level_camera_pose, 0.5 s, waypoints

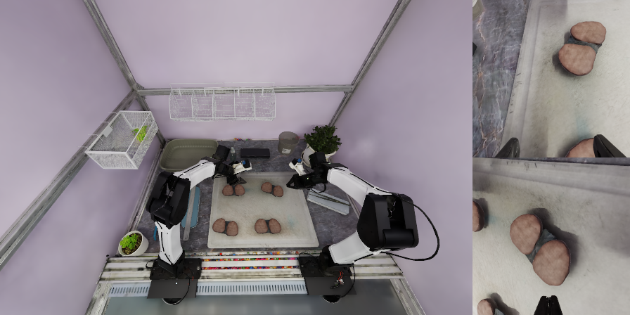R 266 698 389, -53 82 21, 84 48 25, 0. L 32 696 441, 73 68 12, 9 9 -99, 61. Camera 795, 0 77 63, 100 1 0
R566674347447582521584548525000 L508674360573568512509509401061

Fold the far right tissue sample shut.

R565674344442581514581553526000 L517676356569571489485499401060
